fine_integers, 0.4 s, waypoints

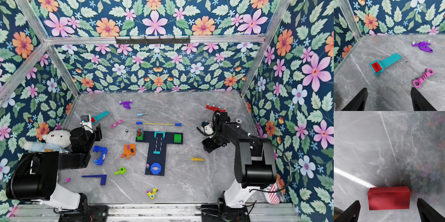R 320 -298 30, 19 11 -97, 49 -87 0, 82. L 398 338 108, 93 12 -33, 10 -99 -8, 63. Camera -119 -67 883, 62 1 -78, 0 -100 -1
31965,-29755,3005,-29664,-7812,-3342,8174,39834,33757,10809,-24700,-516,-17354,6269

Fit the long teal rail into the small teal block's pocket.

25097,-30592,14562,-29228,-2194,-5720,8224,47478,36830,13184,-27157,5451,-11636,6220
